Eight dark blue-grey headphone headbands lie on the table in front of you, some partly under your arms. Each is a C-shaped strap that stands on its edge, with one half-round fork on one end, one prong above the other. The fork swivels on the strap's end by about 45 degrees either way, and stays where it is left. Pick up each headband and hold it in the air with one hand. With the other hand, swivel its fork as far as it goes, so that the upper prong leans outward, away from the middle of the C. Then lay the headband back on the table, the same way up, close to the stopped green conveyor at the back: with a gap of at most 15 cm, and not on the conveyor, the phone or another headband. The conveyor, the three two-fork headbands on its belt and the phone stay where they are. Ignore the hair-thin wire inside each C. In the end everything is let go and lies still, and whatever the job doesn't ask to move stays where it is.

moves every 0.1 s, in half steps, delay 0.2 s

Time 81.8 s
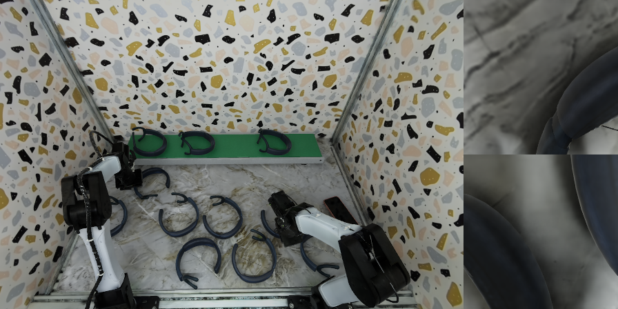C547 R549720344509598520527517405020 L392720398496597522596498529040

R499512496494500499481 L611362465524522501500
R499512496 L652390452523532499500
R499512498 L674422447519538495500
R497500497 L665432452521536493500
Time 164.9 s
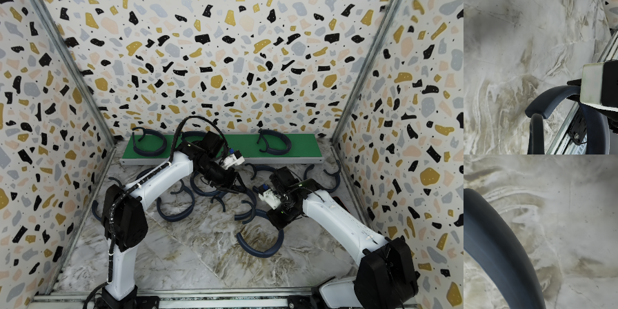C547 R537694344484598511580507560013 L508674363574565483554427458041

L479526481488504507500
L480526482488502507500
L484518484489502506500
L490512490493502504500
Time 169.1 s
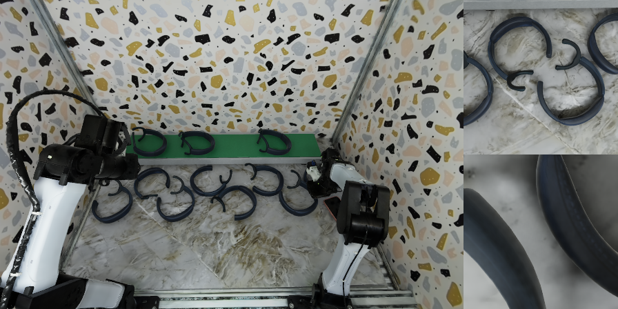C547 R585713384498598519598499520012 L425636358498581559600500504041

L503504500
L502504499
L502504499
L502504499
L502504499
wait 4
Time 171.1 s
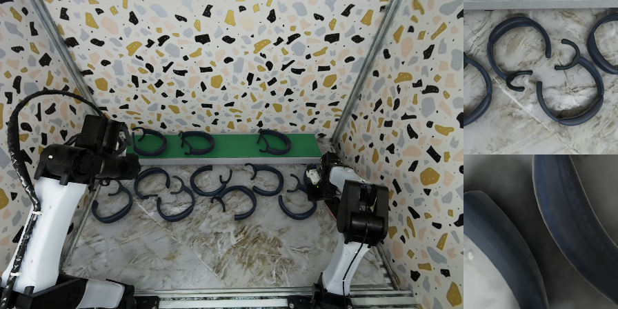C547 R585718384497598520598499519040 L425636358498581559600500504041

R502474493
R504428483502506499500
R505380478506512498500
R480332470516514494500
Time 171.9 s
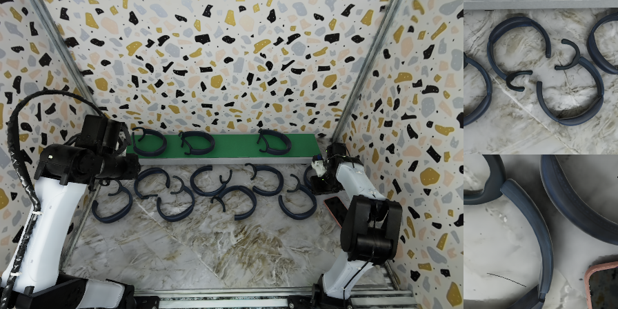C547 R582695379499596527599497514040 L425636358498581559600500504041

R445338439528528500500
R444338442528524503500
R444336442531522506500
R444344445526516507500
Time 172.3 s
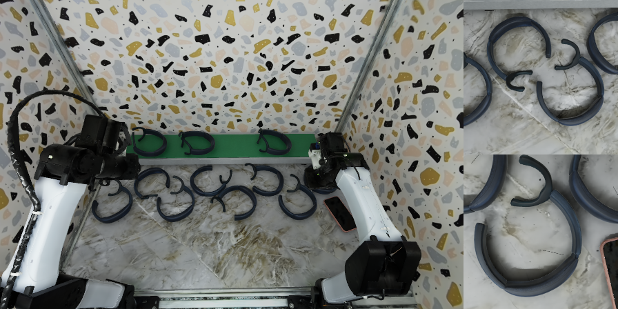C547 R569669370500591542600496507040 L425636358498581559600500504041

R446352444524512507500
R462386457517508504500
R476418468508504501500
R496464483500506497500
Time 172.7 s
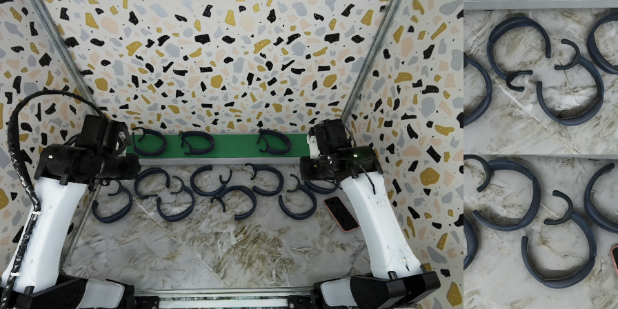C547 R557644363496583556600501505040 L425636358498581559600500504041

R503486495499506496500
R506498501499506496500
R505494503502506496500
R505492506505506496500
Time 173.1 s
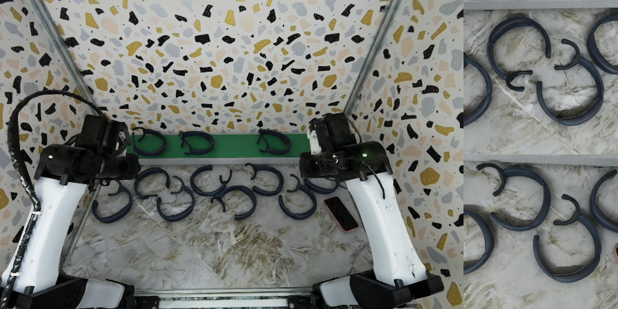C547 R555637360495583556600502505040 L425636358498581559600500504041

R505490509505506496500
R502490509506504498500
R501490507506502498500
R501492504
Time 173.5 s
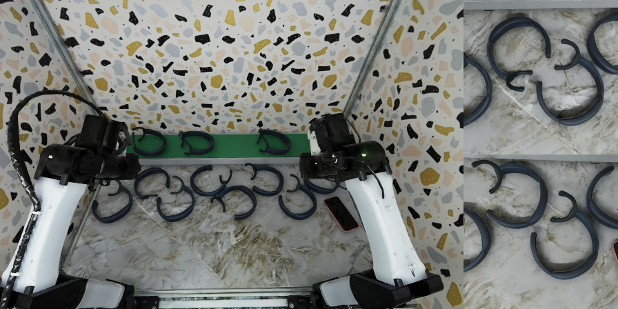C547 R555638359497583556600501504040 L425636358498581559600500504041

R501492504
R500492503
R498494504
R500496503
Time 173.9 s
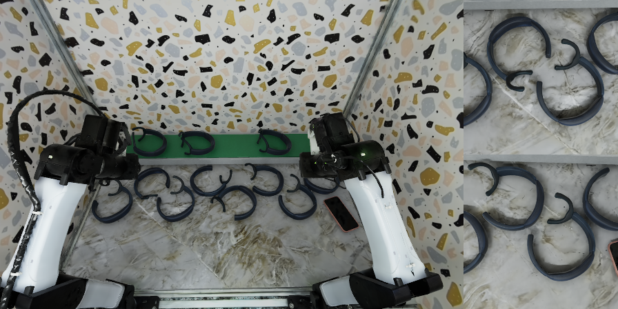C547 R555637360499583556600500503040 L425636358498581559600500504041

hold
hold
hold
hold
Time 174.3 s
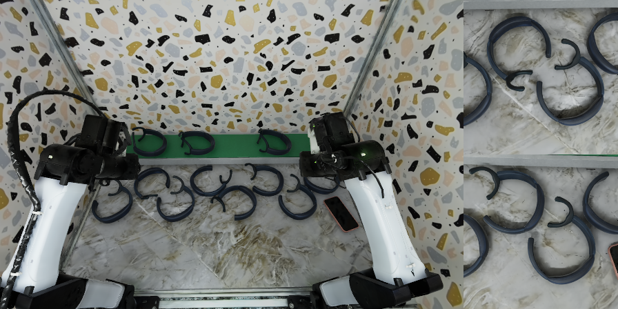C547 R555637360498582558600500503040 L425636358498581559600500504041

hold
hold
hold
hold
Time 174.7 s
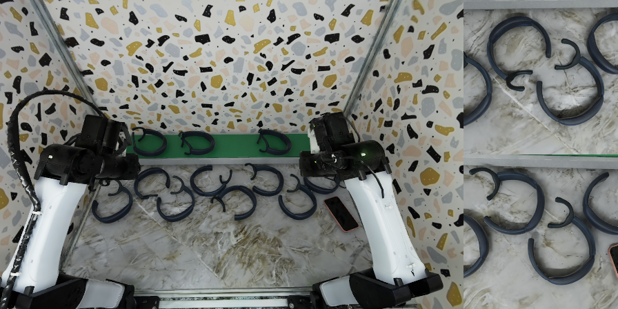C547 R555637361498582558600500503040 L425636358498581559600500504041

hold
hold
hold
hold
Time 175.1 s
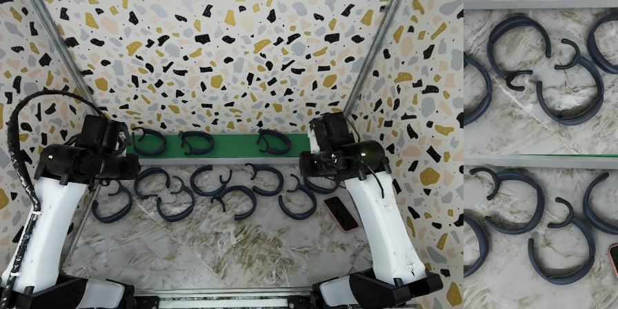C547 R555637360498582558600500503040 L425636358498581559600500504041

hold
hold
hold
hold
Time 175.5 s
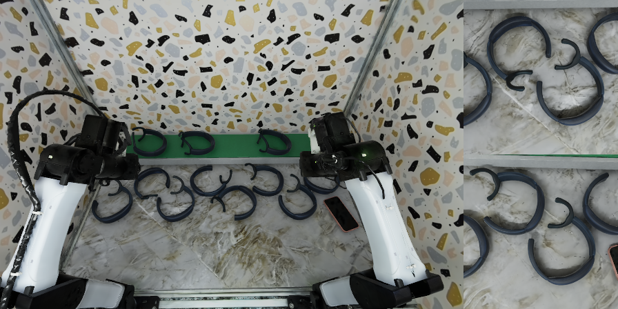C547 R555636360498581558600500503040 L425636358498581559600500504041

done
